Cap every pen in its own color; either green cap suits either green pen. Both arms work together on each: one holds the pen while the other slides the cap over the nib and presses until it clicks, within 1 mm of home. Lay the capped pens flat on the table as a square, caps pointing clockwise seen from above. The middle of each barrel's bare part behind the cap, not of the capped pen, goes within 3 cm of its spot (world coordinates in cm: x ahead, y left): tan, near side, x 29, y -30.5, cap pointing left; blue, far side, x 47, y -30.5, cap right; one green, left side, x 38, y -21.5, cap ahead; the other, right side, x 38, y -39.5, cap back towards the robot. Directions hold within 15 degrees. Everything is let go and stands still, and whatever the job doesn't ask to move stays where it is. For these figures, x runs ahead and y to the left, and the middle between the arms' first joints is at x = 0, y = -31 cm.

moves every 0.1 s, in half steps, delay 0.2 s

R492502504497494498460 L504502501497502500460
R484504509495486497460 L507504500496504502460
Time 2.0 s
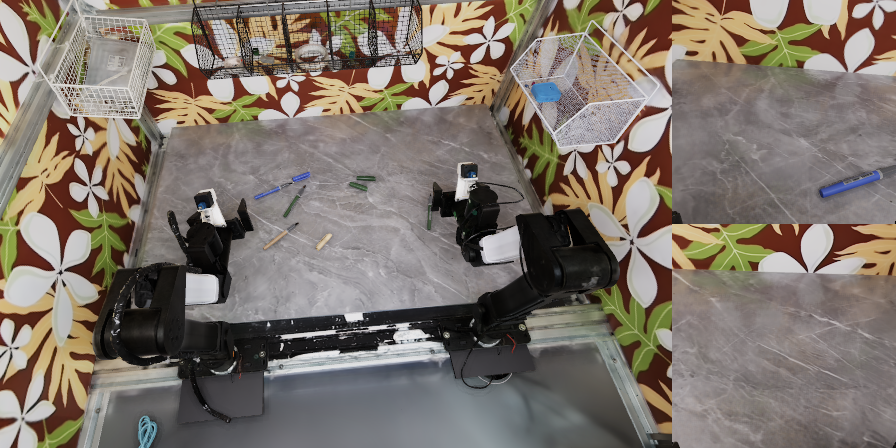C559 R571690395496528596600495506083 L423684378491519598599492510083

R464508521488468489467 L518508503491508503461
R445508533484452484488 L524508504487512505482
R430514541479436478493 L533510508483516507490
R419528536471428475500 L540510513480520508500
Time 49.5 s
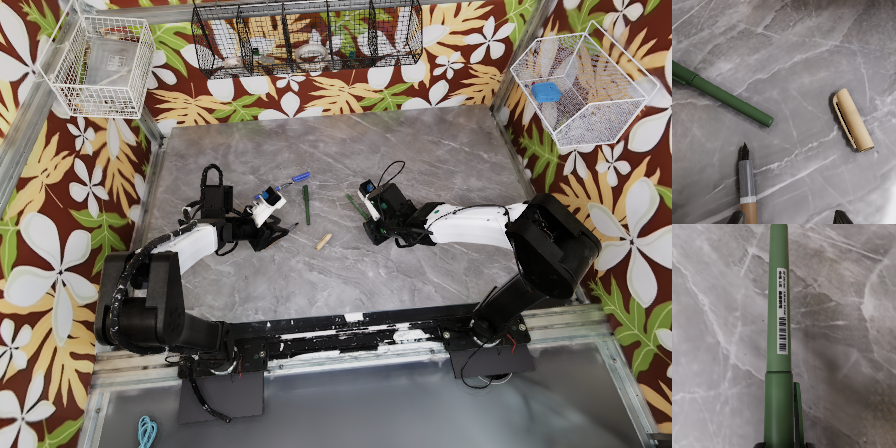C559 R517702371474580554589497546017 L456697365565564542558494419037

R522532518504570505490 L433534453499486512500
R522540520508552503490 L440532456498488510500
R519534528510536502490 L454530458495490507500
R514528529513524502490 L463530455492492504500
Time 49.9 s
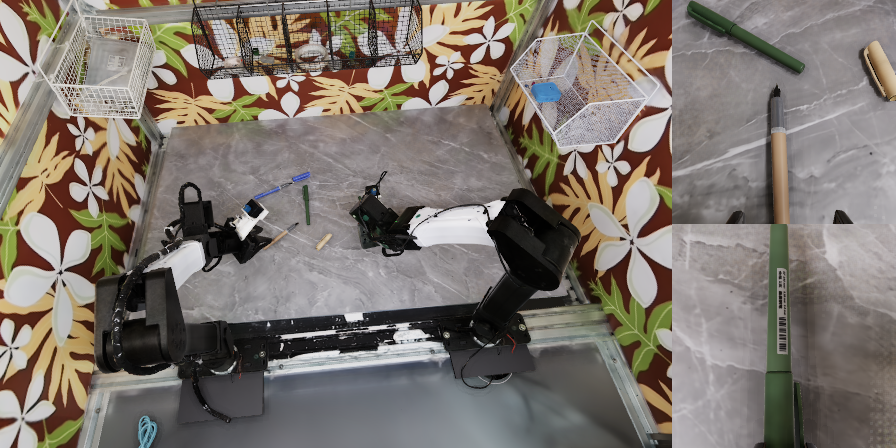C559 R518708370490583556598500518017 L446699362558564550565501424037

R509516528513518502490 L475528458491492503500
R509508528514514500490 L482526463489494502500
R509504526513512499490 L490524466487494501500
R511504522511512498490 L490524469486494500500
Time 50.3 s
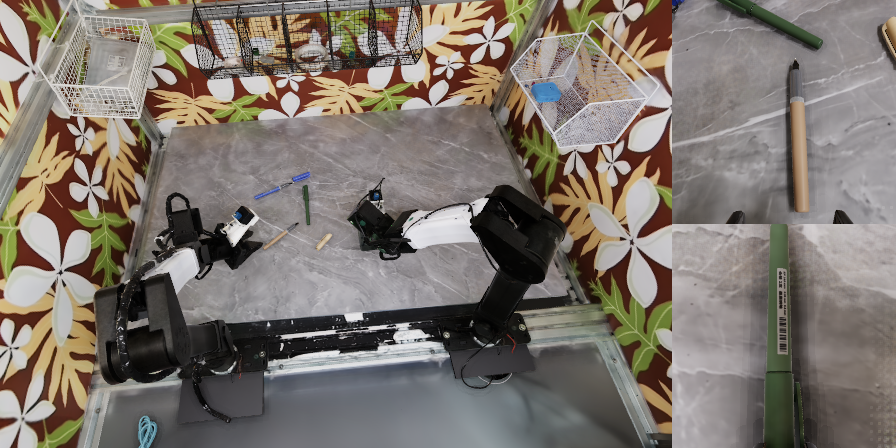C559 R519712370492582557599501512017 L441700360556564553566505425037

R512504521511512498490 L493524468486494500500
R512502521511512498490 L493522471486494500500
R512502521511510498490 L495524469484494499500
R512502521509510497490 L493522471484494499500
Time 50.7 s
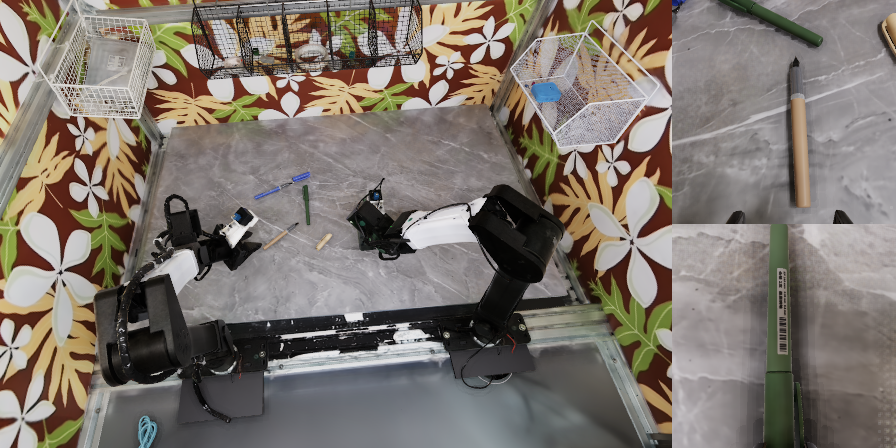C559 R518712371492582557599502512017 L441700360556563554566506425037

R512500518509510497490 L495520472486494500500
R510498514507508497490 L497514481490496500500
R508498510506506499490 L498510489493496503500
R504496508 L495506497
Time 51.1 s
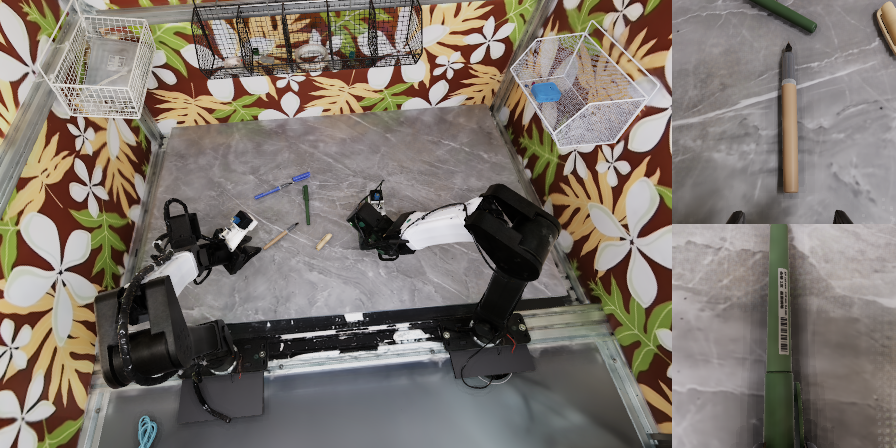C559 R519713372495580560600500509017 L441702356556565551567501426037

R502498504 L494504501
hold
hold
hold
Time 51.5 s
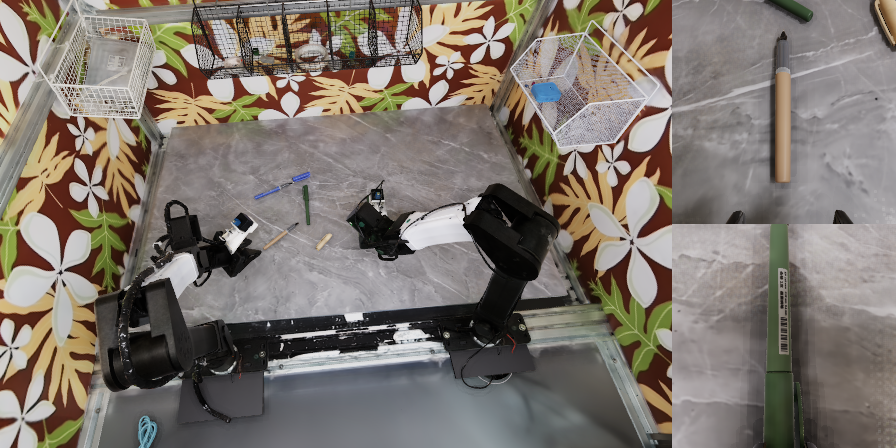C559 R520712373496579562600500507017 L440703356554567551568501426037

hold
hold
hold
hold
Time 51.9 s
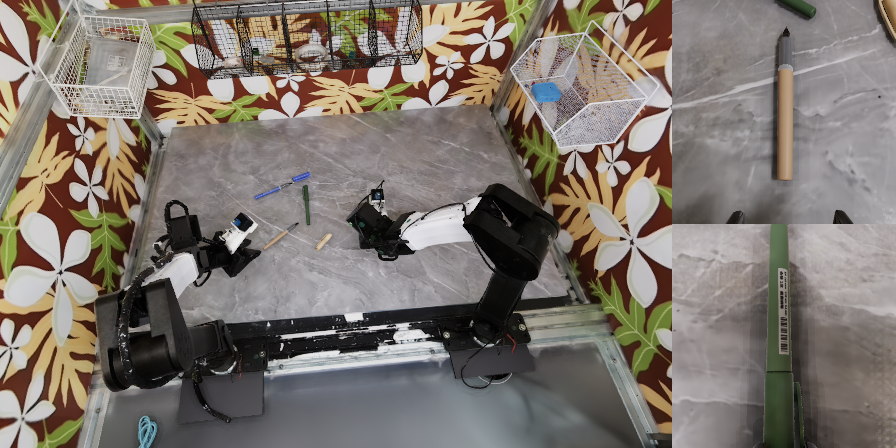C559 R520712373496579562600499507017 L440703356554567551568501427037

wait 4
R498500499497498500527
R498500499497498500527
R498500499497498500522
R497500498
R497488498
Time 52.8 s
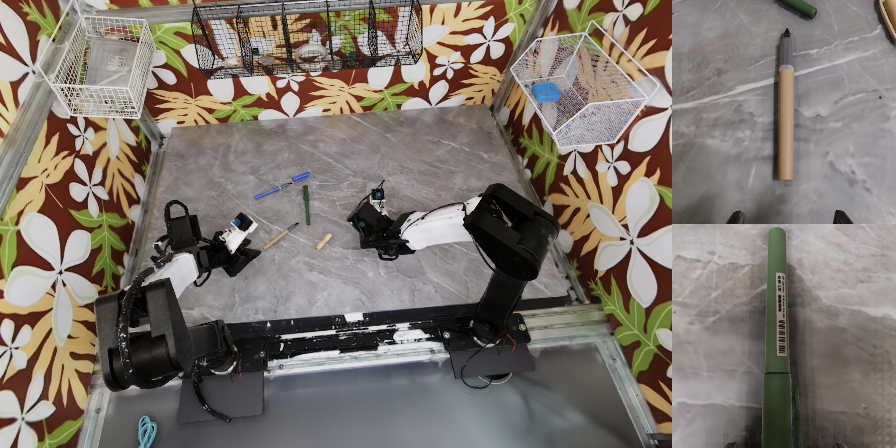C559 R520712373496579562600500507042 L440703356554567551568501427037

R497478498
R498448496
R494414498
R479400495498506506500
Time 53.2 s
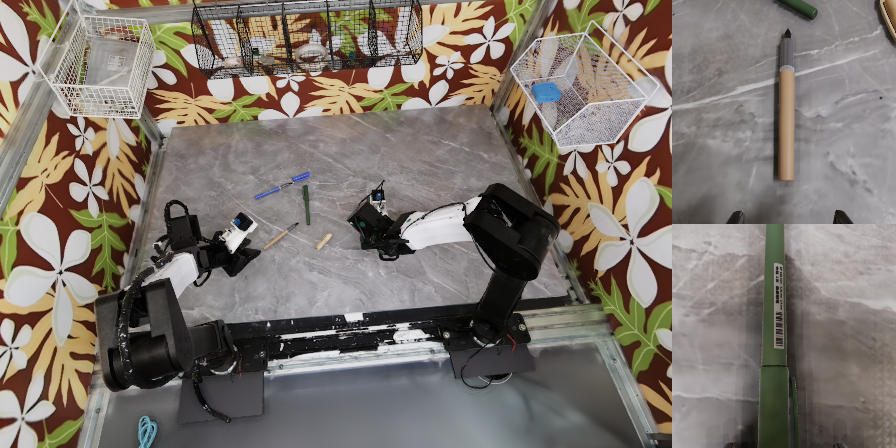C559 R521712372497580560600498507042 L440703356554567551568501427037

R470402491491514506500
R453440477474528506500
R442472464460538509500
R434504454448548508500
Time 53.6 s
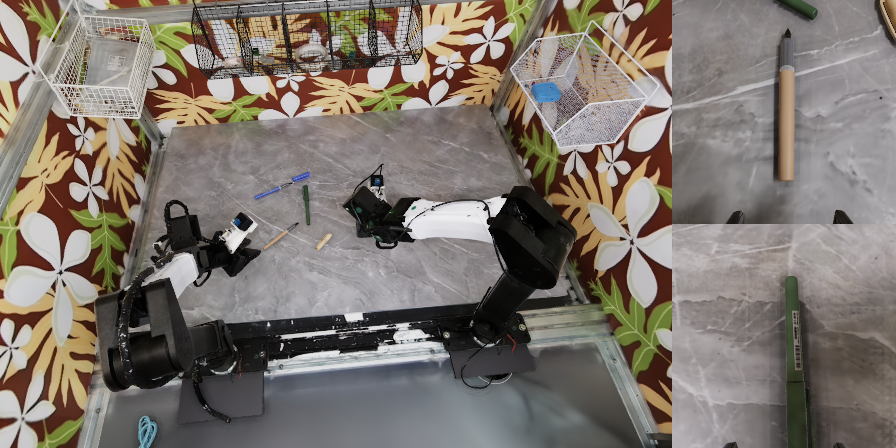C559 R515696374495580560600504502042 L440703356554567551568501427037

R438520445441554508500
R439516440438558508500
R437510439440560509500
R439506440440560509500
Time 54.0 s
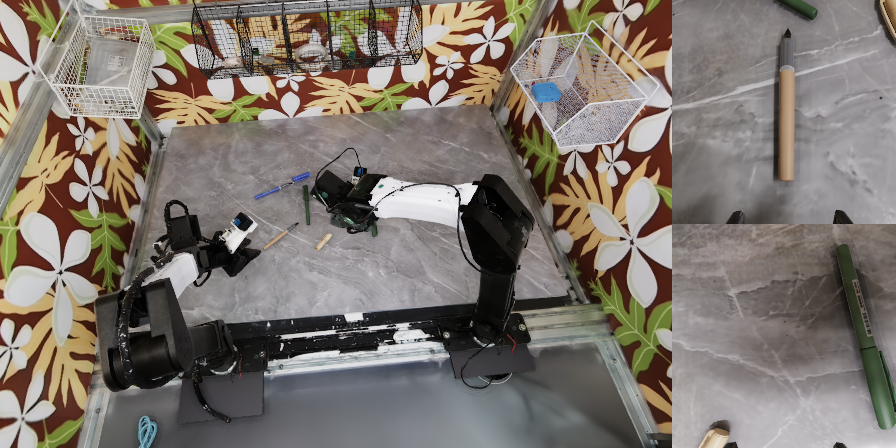C559 R500696371500591540597510478042 L440703356554567551568501427037

R441506437439558507500
R454508436444550503500
R465506439451542500500
R483506444461530497500
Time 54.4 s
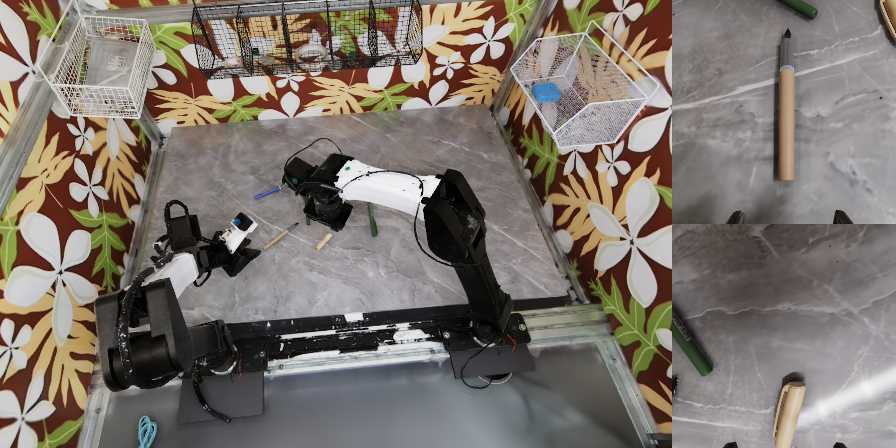C559 R485696368497599515585511448042 L440703356554567551568501427037

R492504453469522495500
R502504462479514492500
R507504469486508492500
R510504475490504493500
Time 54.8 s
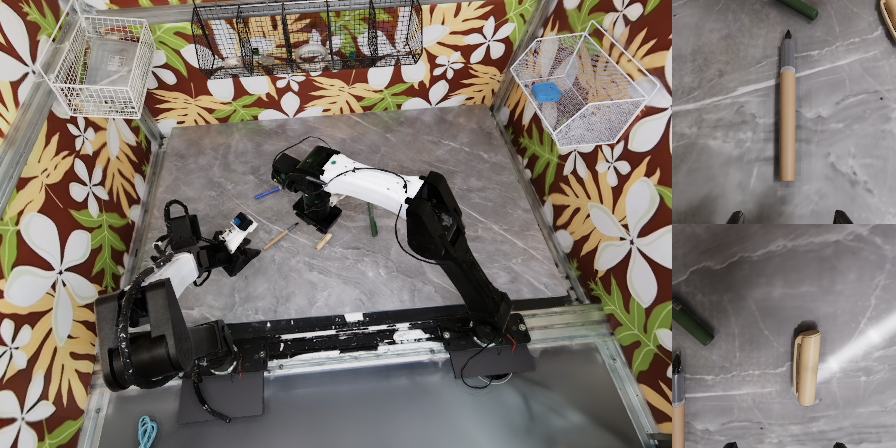C559 R482696365496600504578505438042 L440703356554567551568501427037

R508504479492502494500
R509504480493500493500
R509504480493500493500
R509502484495500494500
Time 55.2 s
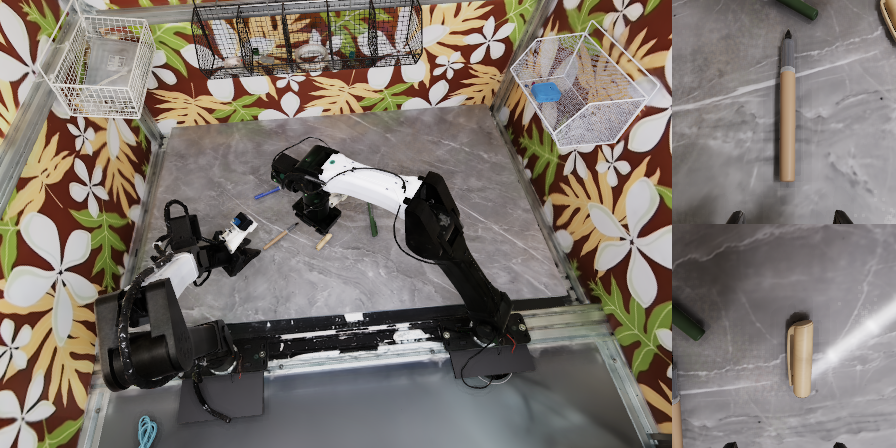C559 R482696364497600502578504437042 L440703356554567551568501427037

R502502490
R501502496
hold
hold
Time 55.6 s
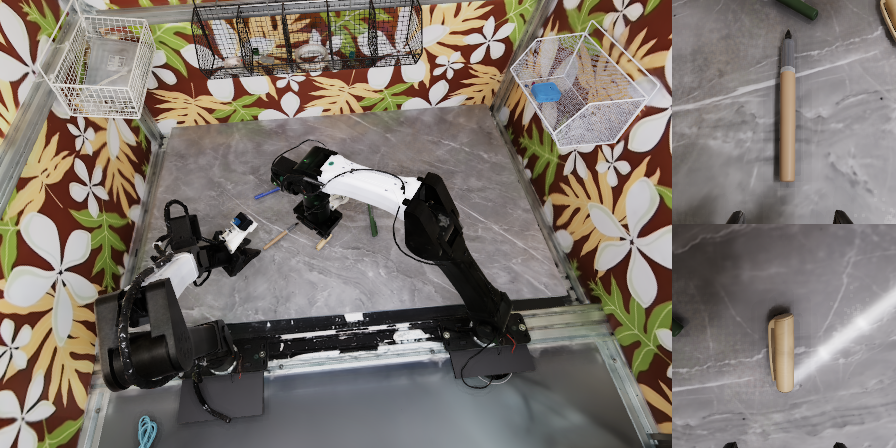C559 R483696361500600499578500437042 L440703356554567551568501427037

hold
hold
hold
hold
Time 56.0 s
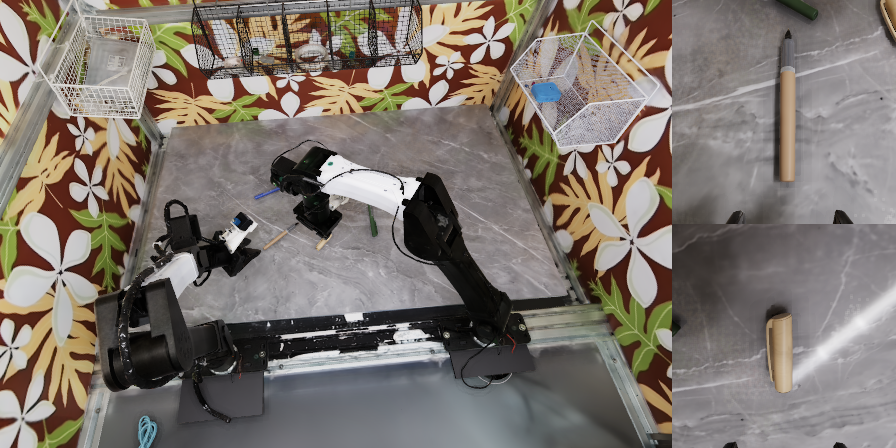C559 R483696361500600500578500437042 L440703356554567551568501427037

hold
R502510504 L507502505
R504518508 L513502509
R510544517 L527506524501500498500
R516568526 L538510536
R515570527 L546518549497498500500
R508558530 L547520562
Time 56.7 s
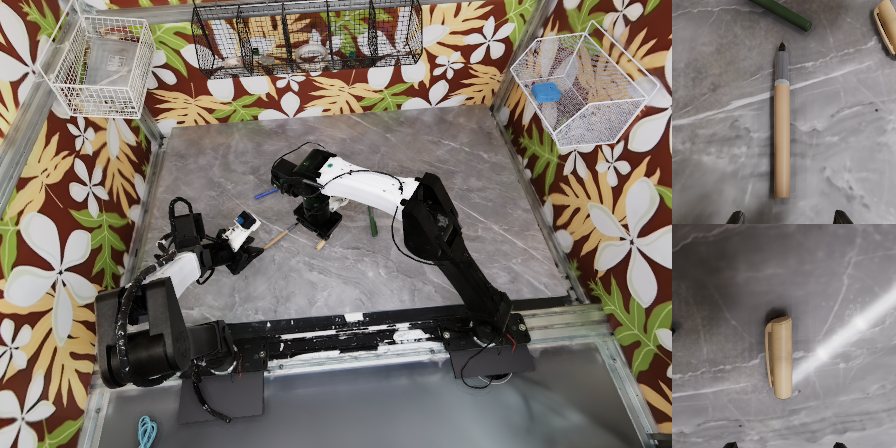C559 R484701361501600499578498437042 L445704358556566549566500425037

R500546524504498505500 L532522556503492502500
R497538515504498505500 L516526543505490503500
R498536510 L499526529505490503500
R500534510 L496530519503490502500
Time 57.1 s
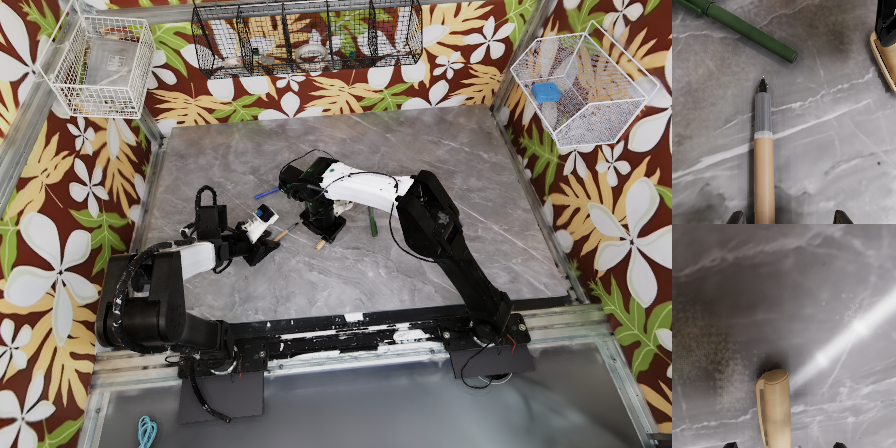C559 R486708364500600499577499436042 L453707364558567547564499423037

R501532508 L496532509502492504500
R501528508 L496532502500494503500
R504524505 L496528495
R505520506 L496526492
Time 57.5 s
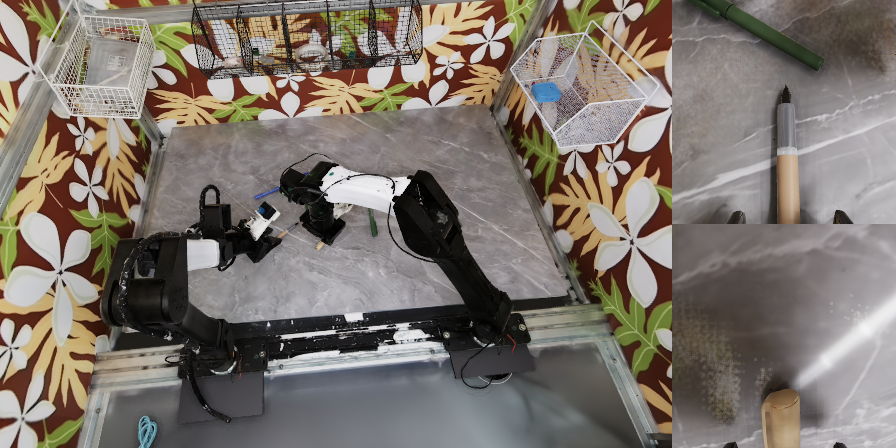C559 R485711365499600500577500436042 L452710368557565550566501425037

R507516505 L496522492
R507514505 L495522489495496504500
R507512505 L496520488495496504500
R507512505 L495520487495496504500
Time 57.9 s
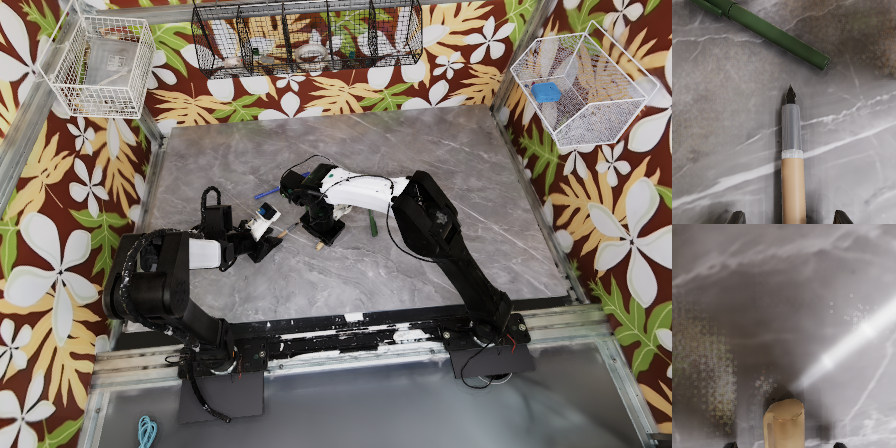C559 R485712365499600500577501436042 L452711368557565551566501425037

R509512504 L495520487495496504500
R508510503 L495520487495496504500
R503506502 L496518488495498504500
R499502504 L497512493
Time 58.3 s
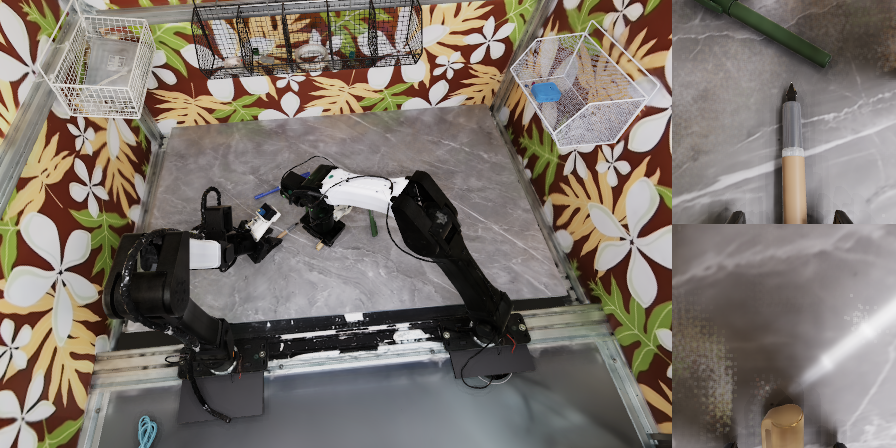C559 R485714364500600500578500437042 L452712367555566551567501426037

R499500504 L500504497
hold
hold
hold
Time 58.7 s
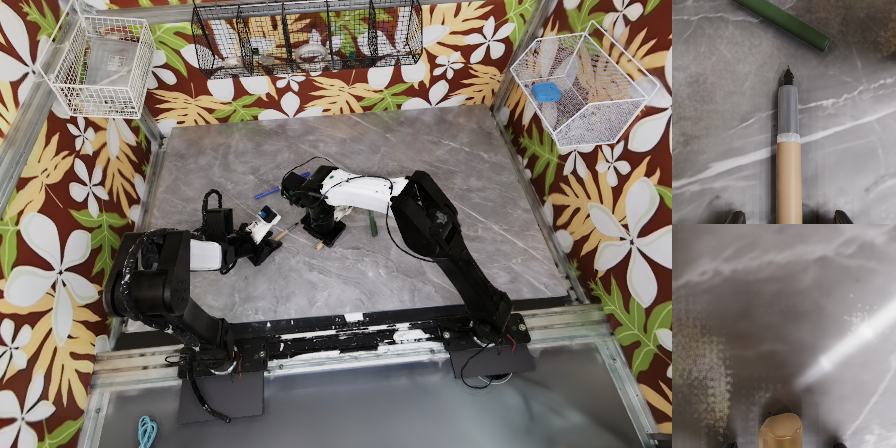C559 R485714365499600500578501437042 L452713367555567551567501426037

R500500500500500500460 L501502498498500499463
R500500500500500500460 L501502498498500499463
R500500500500500500479 L501502498498500499484
R500498500500500500484 L501500498500500500492
R500486500500500500484 L501494498498500499492
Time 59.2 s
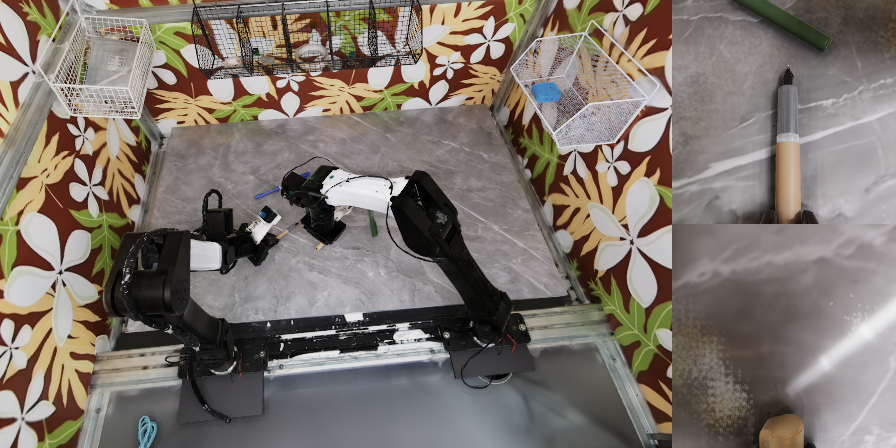C559 R485714365499600500578500437017 L452713367555567551567501426010

R500472500500500500484 L501488498500500500492
R499436502 L498468499
R500402503 L500450500
R490398525510494514490 L500428503501500498492
R487412540516488526490 L500416507500498497492
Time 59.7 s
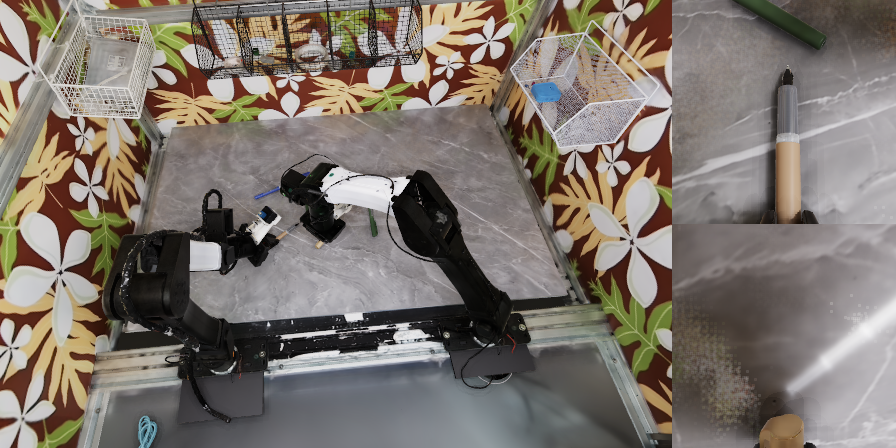C559 R484708366498600501578502437017 L452711365555567550567500426010

R481438555524482536490 L506424495490488483492
R465444568531480546490 L512438479477478470492
R447448575535476554490 L518462467465470456492
R435450579539476559490 L522476462459466450492
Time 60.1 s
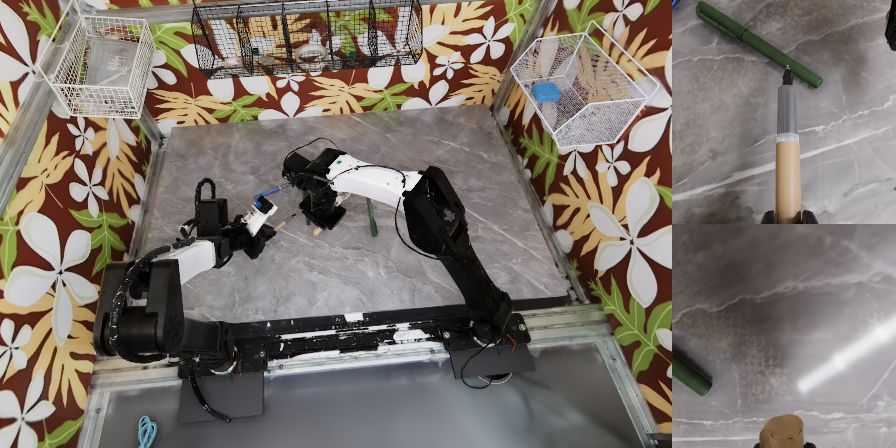C559 R484703373488599506580514441017 L452700366555565552571497429010

R430448576539476559490 L524486458457464446492
R427442573540476557490 L525486457458464444492
R428434550536480550490 L525480468467468450492
R433430526531484543490 L522474479475472456492
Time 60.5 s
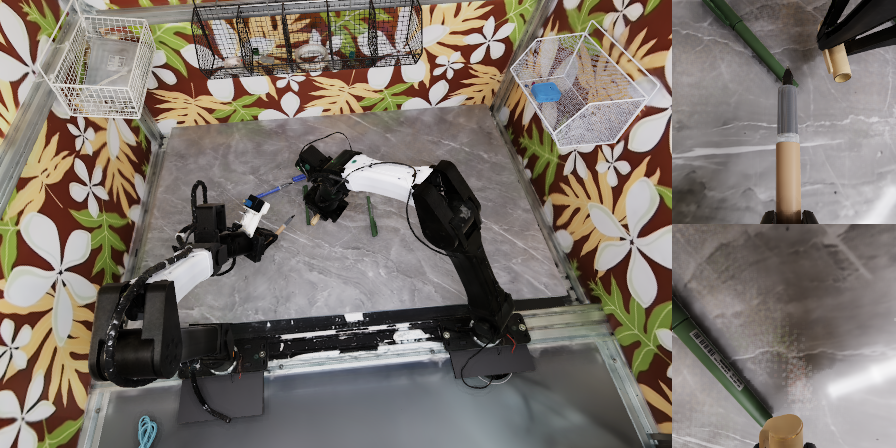C559 R480706382468593516580535451017 L454699359560563550578467447010

R445430508523488533490 L517474493485480465492
R454430500519492525490 L514476498491486474492
R462432498515494520490 L510478502497492483492
R469438495513494516490 L508478506502496490492
